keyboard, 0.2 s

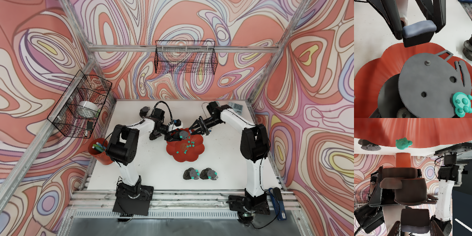R 85 721 461, -89 36 -27, 29 -1 -96, 30. L 16 776 464, 86 51 -7, -4 -6 -100, 56. Camera 895, 0 79 61, 100 0 0

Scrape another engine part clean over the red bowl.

R> a11 r22 w1 i1 q1 x30 L> x40
